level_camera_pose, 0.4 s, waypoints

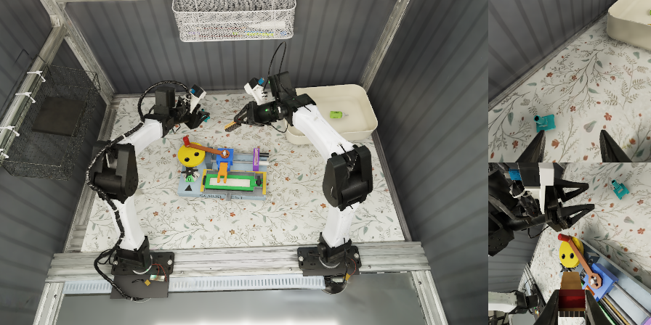R -33 719 584, -82 53 20, 56 71 41, 25. L -181 813 704, 58 53 62, 68 11 -72, 48. Camera 959, -2 86 50, 100 3 0
R492680396418553520556571541025 L455703426558553562568511428048

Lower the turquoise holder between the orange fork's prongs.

R499678405424557531551523583000 L448713439542570558581500441047
